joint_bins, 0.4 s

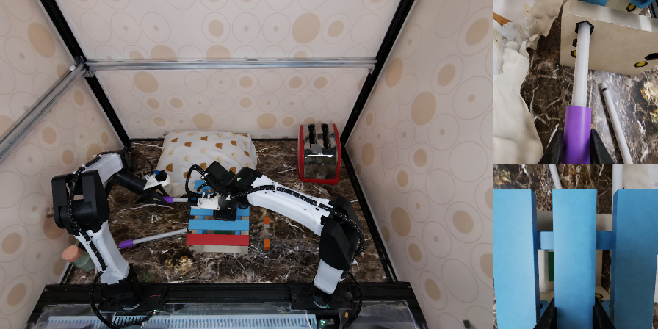R joints 56 98 87 -56 0 -35, 226 27 179, 21 32 -92, 98 -3 21, 32. L joints 11 113 81 -76 42 103, 317 252 109, -10 -70 -71, -99 -2 15, 25. Camera -151 -56 866, 64 -1 -76, -1 -100 0

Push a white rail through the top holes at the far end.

128 127 127 128 128 128 58 126 126 128 131 123 123 60
